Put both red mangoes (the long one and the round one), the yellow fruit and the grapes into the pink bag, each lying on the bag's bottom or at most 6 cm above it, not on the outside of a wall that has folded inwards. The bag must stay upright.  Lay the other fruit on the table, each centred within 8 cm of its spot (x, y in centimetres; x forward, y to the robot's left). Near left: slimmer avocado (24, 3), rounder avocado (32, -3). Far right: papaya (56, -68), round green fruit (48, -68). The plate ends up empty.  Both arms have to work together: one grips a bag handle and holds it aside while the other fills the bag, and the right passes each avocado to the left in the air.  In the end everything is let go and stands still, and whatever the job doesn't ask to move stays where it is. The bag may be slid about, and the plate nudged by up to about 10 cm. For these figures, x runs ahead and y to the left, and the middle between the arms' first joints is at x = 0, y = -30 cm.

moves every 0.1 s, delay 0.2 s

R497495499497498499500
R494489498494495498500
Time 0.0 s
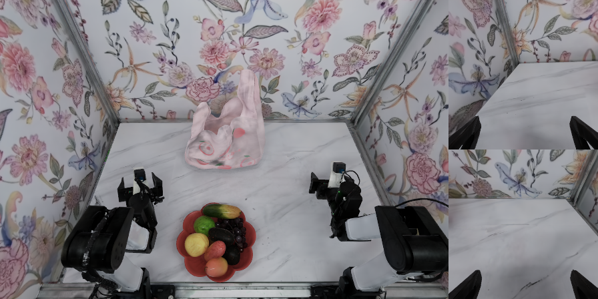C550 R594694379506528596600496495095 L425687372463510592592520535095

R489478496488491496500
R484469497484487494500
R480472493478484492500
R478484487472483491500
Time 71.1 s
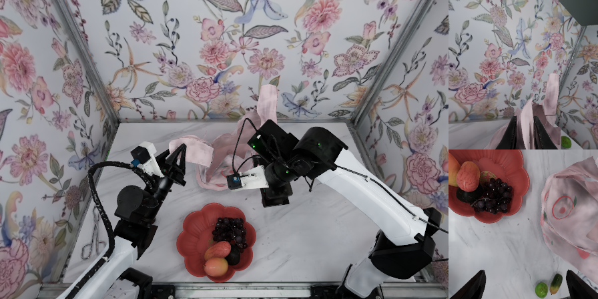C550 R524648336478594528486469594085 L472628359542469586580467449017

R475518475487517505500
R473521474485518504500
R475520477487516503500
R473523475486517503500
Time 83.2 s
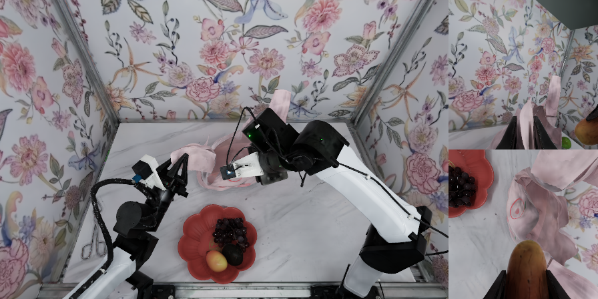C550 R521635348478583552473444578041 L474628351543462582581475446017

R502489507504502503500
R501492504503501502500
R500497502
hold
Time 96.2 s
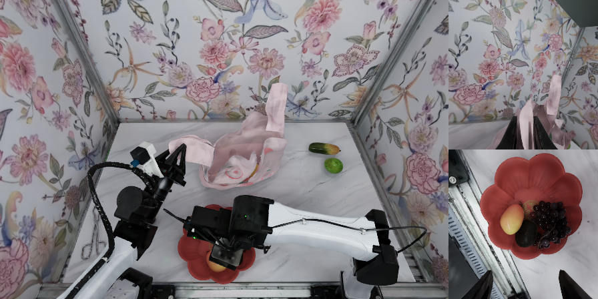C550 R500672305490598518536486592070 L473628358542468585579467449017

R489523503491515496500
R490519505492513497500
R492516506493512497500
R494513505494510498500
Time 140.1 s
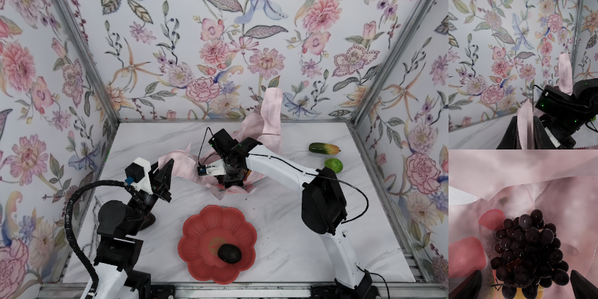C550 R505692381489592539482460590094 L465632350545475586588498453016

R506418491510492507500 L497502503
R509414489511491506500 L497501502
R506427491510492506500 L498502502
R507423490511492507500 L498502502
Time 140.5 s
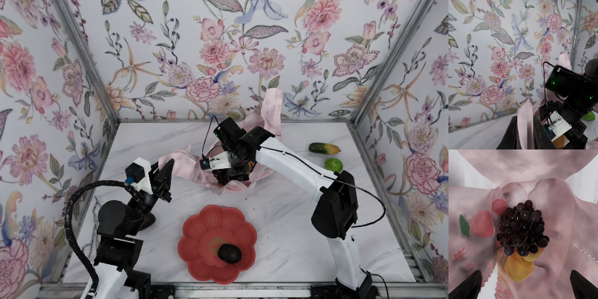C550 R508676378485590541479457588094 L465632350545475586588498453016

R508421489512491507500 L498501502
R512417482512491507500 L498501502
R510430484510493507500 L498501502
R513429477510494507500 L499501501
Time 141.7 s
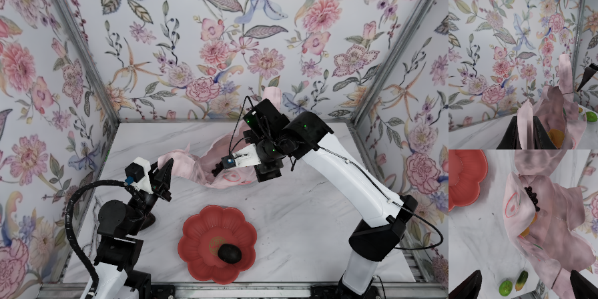C550 R525646356480588543470453583094 L464632350543475587589497455016

R512488477504502507500
R514496469502504506500
R508489477504503507500
R494488479503506509500
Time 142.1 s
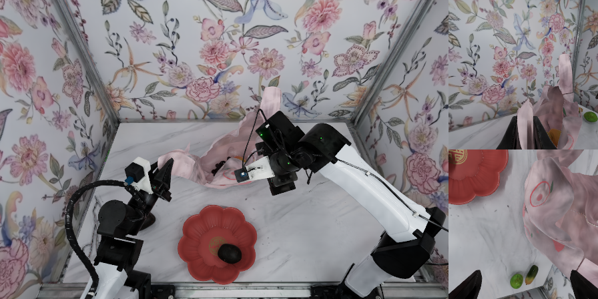C550 R532650347483590539470457585094 L464632350543475587589497455016

R483492479500510509500
R475501472497512508500
R482500478497511507500
R481504481496513506500
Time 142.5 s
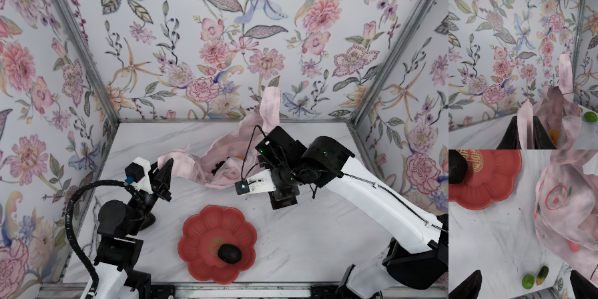C550 R528651338482591538476459588094 L464632350543475587589497455016

R479505480495514506500
R471508475494515506500
R477503481496512506500
R476501482496513507500
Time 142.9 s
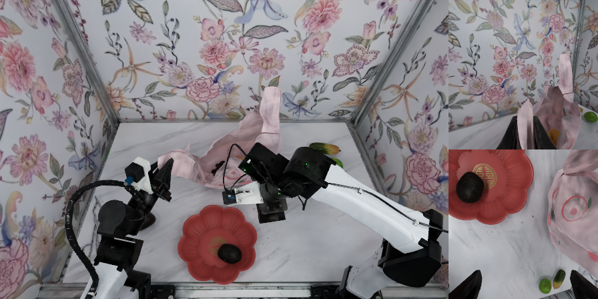C550 R522657330486594531486467593094 L464632350543475587589497455016

R474498480496514509500
R468500475494515509500
R473498480495512509500
R474502482494513508500
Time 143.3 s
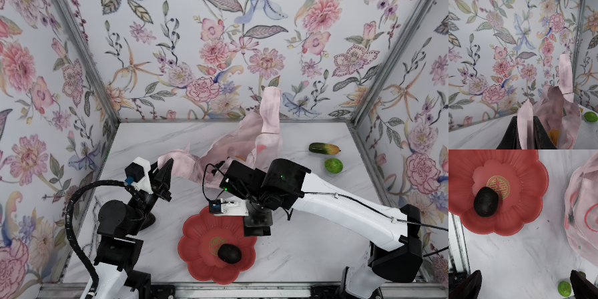C550 R515663324490596526497473596094 L464632350543475587589497455016

R473505481493514508500
R470508478491514508500
R471516480489515507500
R474522486488516506500
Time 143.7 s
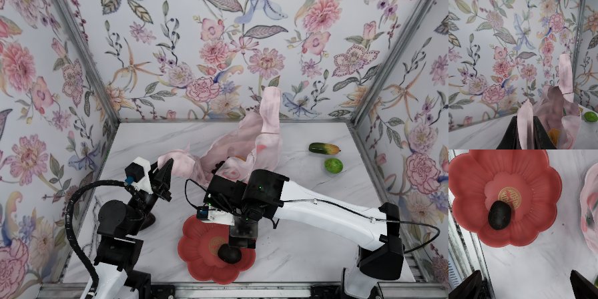C550 R509670318494598520509481598094 L464632350543475587589497455016

R476519491490514506500
R480522495490512505494
R484521499491511504494
R487518502492509504494
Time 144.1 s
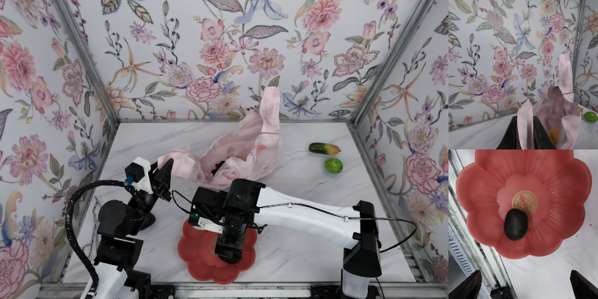C550 R505679314498600509523491597092 L464632350543475587589497455016

R487514504494508504500
R488510504495506505500
R488504503497504506500
R489502503498503505500
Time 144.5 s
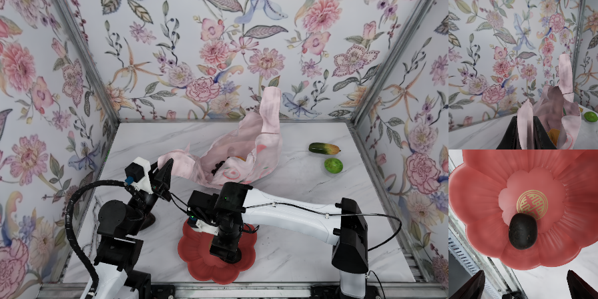C550 R504687314502600501531498595087 L464632350543475587589497455016

R489500504499503505500
R489502504498503505500
R490502504498503505500
R490502504498502505500
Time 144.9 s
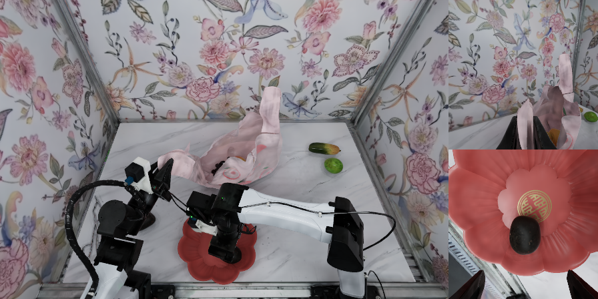C550 R504690314503600498534501594087 L464632350543475587589497455016

R490502504498502505500
R490500504499502505500
R491497504500501505500
R491495503500500505500
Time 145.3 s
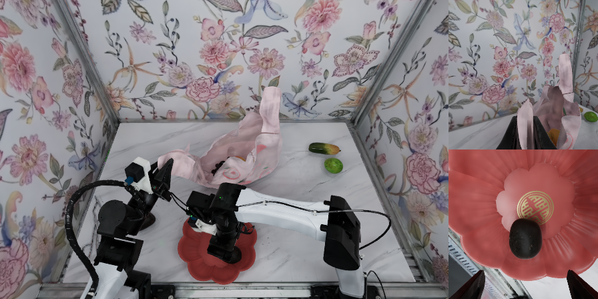C550 R503693314504600495536503593087 L464632350543475587589497455016

R491494503501500506500
R491494503501500505500
R491493503501500505500
R492493503501500505500
R493493503501500505500
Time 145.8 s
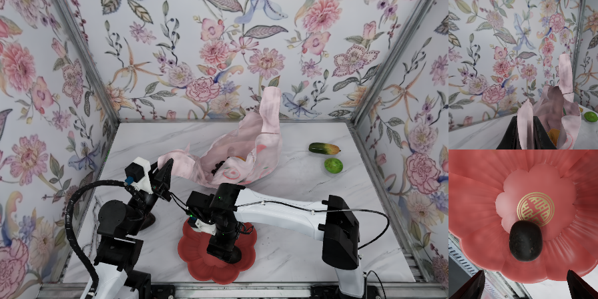C550 R503693314503600495537503593087 L464632350543475587589497455016

R494493503501500504500
R496493502501500503500
R498494501
R499495500
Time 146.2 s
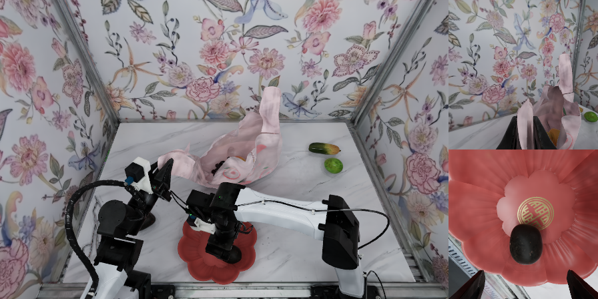C550 R501693315501600495537504593087 L464632350543475587589497455016

R500496499
R500496500
R500496500
R501496499
R501497499
R501498499
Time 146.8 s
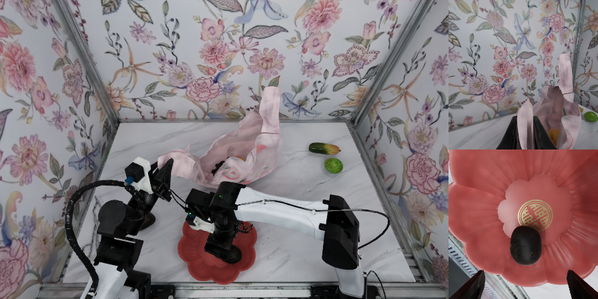C550 R501692315500600496537504593087 L464632350543475587589497455016

hold
R501501499
R501501499
R501501499
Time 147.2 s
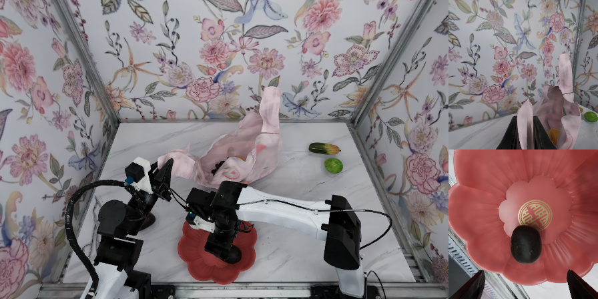C550 R501692315499600496537504593087 L464632350543475587589497455016

R501501500
R502501500
R501501500
hold
R501511499500499499495 L505497505498500502504
R501521498501499499495 L510494511497500503500
R501535497501498499495 L516490517495499505500
R499543498502498500500 L518489521494498506500
R495531500503498502500 L511493515495497505500
R491528501503498503500 L509494516495497505500
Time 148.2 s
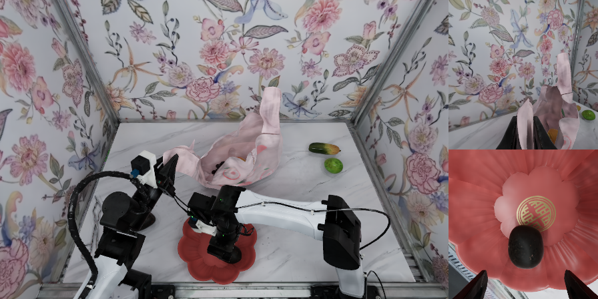C550 R504699314502600495537504593081 L470630354546481587588498453017

R490527501503498504500 L509494517495497505500
R493525501502498502500 L509495515496498504500
R495525500 L509495514497498504500
R494522500 L507496512497497504500
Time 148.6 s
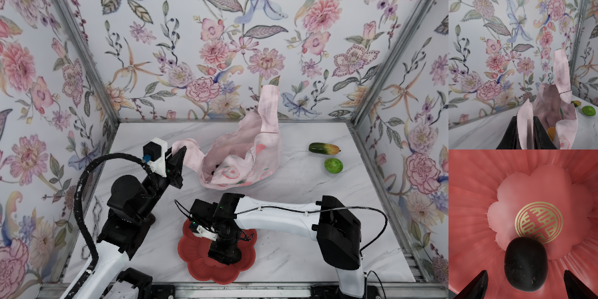C550 R503706314500600496537504593081 L474628358546489588588500453017

R497525499 L508495513497497504500
R499525498 L507495513497498503500
R499522498 L504496510498498502500
R500519498501498497500 L503497509499498502500
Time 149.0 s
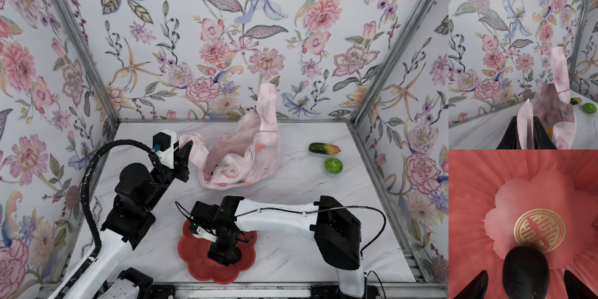C550 R501708314497600497537504593081 L478627362546494588589501454017

R500517498501499497500 L504499509498498503500
R501516498501499497500 L504499509498498503500
R502516498500499497500 L504498509498498503500
R502516498500499497500 L501499508499498502500
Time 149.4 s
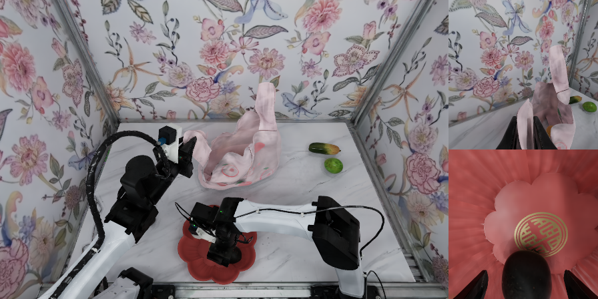C550 R501709314496600497536504593081 L480626364547497588588501453017

R502514498500499497500 L498500506499497501500
R501509499 L497501504
R500502500501499500494 L496501504500497501540
R500499501501500500494 L496501504500497501540
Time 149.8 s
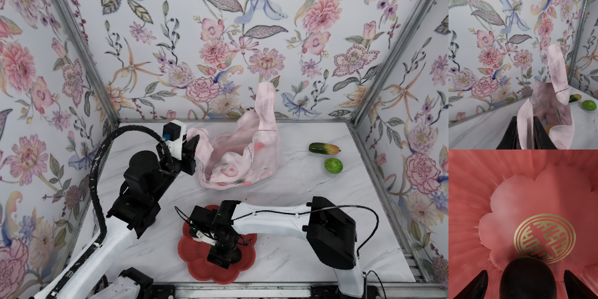C550 R501713314499600497536503593081 L481626365547499588588502453017

R500499501500500500488 L496499504501497500527
R500499500500500500488 L496495503
R500499500500500500488 L497493502
R500499500500500500488 L498493501
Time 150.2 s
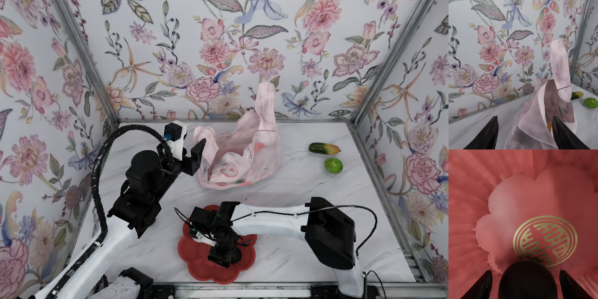C550 R501713314499600497536503593066 L481628366545501589589502455059

R500499500500500500488 L499493500
R500499500500500500488 L500494500
R500499500500500500488 L500495500
R500499500500500500488 L500497500
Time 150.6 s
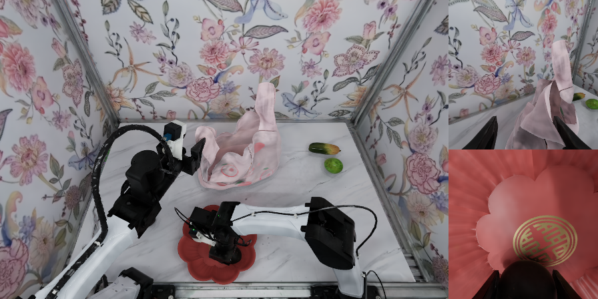C550 R501713314499600497536503593054 L481627366545500589589502455059

R500499500500500500488
R500499500500500500494
R500499500500500500494
R500499500500500500494
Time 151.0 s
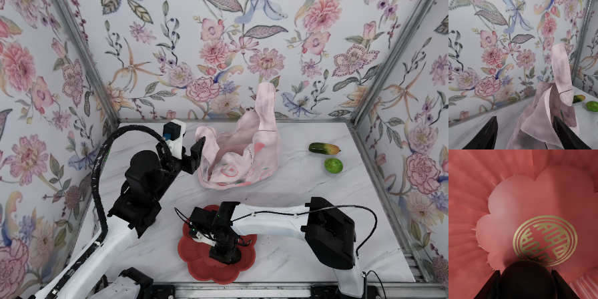C550 R501713314499600497536503593054 L481626366545498589589502455059

R500499500500500500504
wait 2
R500487500
R500474500
R500461503501499505500
R501452505502499509500
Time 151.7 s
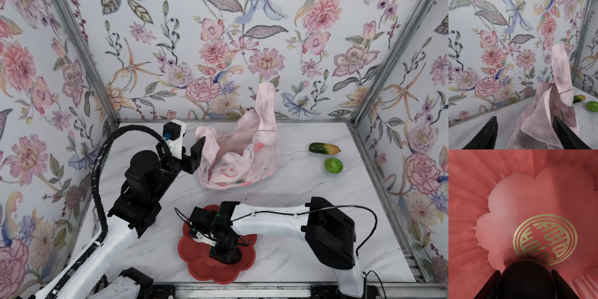C550 R501711314500600497536503593054 L481626366545498589589502455059

R504453505502498510500
R503459510504498516500 L496501491
R503469514505497521500 L491501482
R503478516505497524500 L485502469
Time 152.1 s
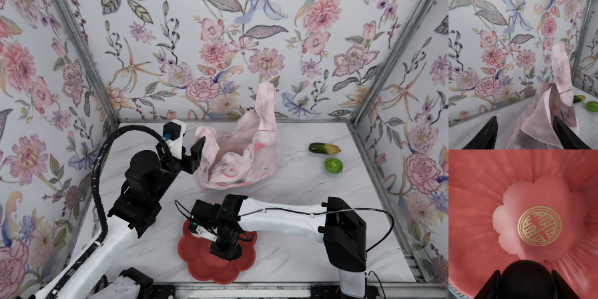C550 R501699314492600500533503594054 L481626366545498589589502455059

R498480516505496525500 L481507462
R489481515504496524500 L483515467496500502500
R487479516505496527500 L487520474494500503500
R488478516506495530500 L489522479493500503500
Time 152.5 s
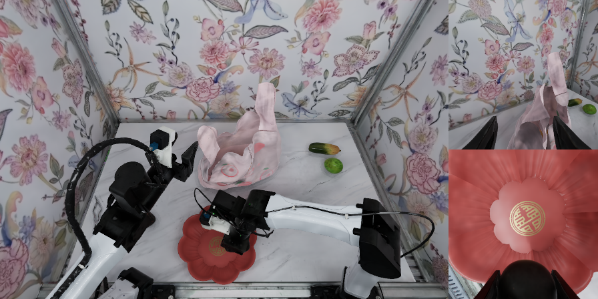C550 R506695318476597504531504595054 L475620354545491589589502455059

R490475517507495532500 L496534488492504504500
R487469519508494534500 L502538493492508504500
R484466520509493536500 L510546496493515504500
R485466519509493536500 L517549494494521503500
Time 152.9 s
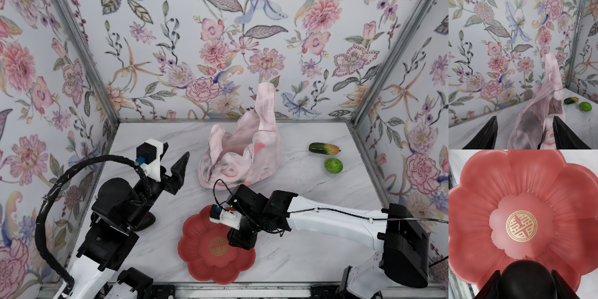C550 R508692322455589507529507596054 L471623348546493589589503455059

R486466518509493536500 L521549489496526502507
R486463518510492537500 L524543485499529500507
R486460518511492537500 L525538482500531499506
R488458517512492537500 L525537481501532498500
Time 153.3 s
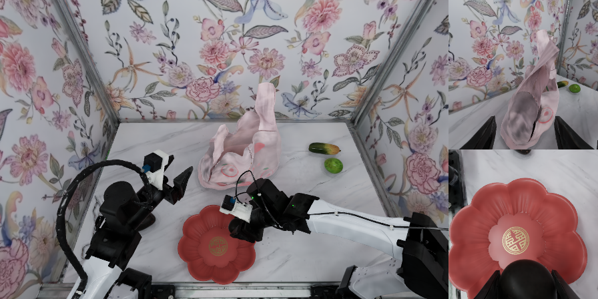C550 R508689327433573510525510596054 L474639348560501580580502440065

R488456516513492538500 L525537482501532499500
R490454515513492538500 L525538481501532499500
R492453515513492538500 L524536480502532498505
R493451515513492538500 L521535479503532498505
